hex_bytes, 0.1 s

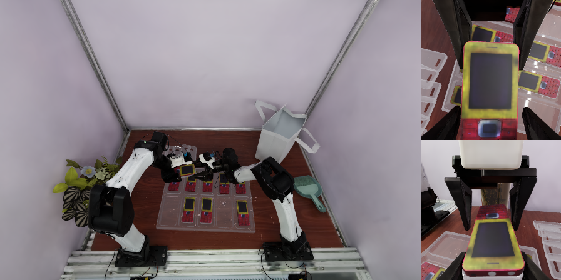R -61 752 447, -98 1 -22, -22 2 98, 55. L -127 745 430, 47 88 10, 22 -1 -97, 71. Camera 903, 2 76 65, 100 -3 0

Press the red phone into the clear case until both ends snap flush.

800800800800800800DBF7FD8057FC800800800AF7
